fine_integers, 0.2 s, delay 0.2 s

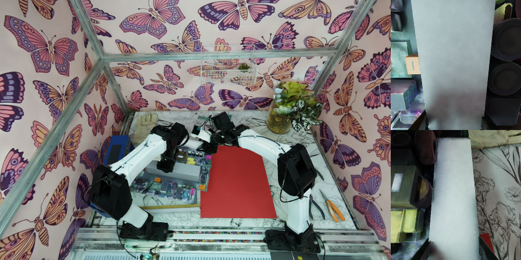R 356 87 145, 14 73 -67, 99 -13 7, 48. L 240 224 142, 7 17 -98, 99 -12 5, 49. Camera -154 45 885, 63 7 -77, 7 -100 -4
35628,8687,14544,-18525,-16760,-8815,4787,23988,22414,14199,-22864,-20263,-2532,4910

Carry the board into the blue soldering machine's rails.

35398,12571,12863,-16956,-17250,-7155,298,21975,24311,13166,-21086,-21579,-1308,475
